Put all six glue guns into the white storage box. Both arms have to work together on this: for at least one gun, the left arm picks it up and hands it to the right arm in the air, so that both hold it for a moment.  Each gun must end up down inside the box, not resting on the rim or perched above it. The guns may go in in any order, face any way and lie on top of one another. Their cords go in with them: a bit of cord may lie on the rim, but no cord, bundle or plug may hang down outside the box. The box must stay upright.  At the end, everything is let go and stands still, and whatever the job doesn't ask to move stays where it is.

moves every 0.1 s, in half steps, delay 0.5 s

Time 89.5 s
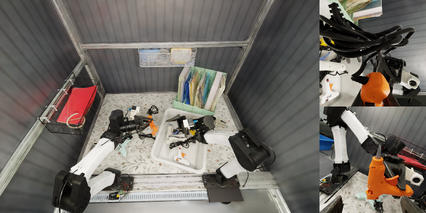C550 R508649336404487475482462591070 L488655352593516534520402490026

R446496500
R463498501498502499500
R482498506
R490496508
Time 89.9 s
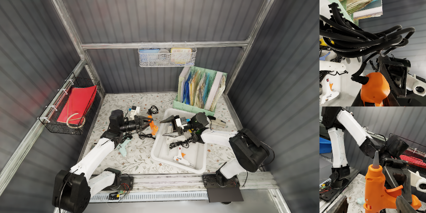C550 R498646334404487474480466592059 L488655352593516534520402491026

R496498509502502501460
R496496507502502501460
R497494505502502501460
R497496503502500501469
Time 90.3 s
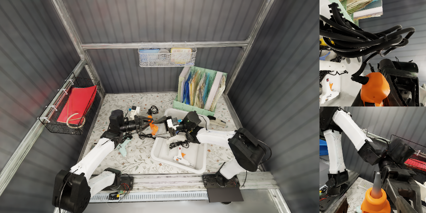C550 R489645332404488474479467592059 L488655352593516534520402491026

R497496503502500501469
R497496503502500501469
R497496503
R499498502
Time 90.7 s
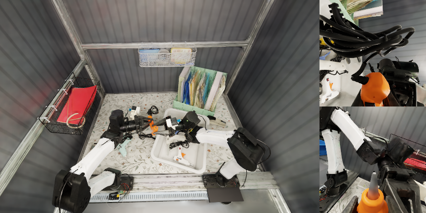C550 R489645332404488475480468593032 L488655352593516533520402491026

R499498502
hold
L500502500499498502526
L501502498500500500526
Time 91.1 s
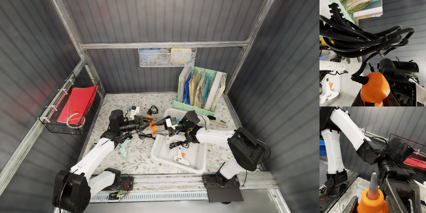C550 R489645333404488475480468593032 L488655352593516534520402491026

L501502498500500500523
R502494499
R503490497
R503490497
R503490497
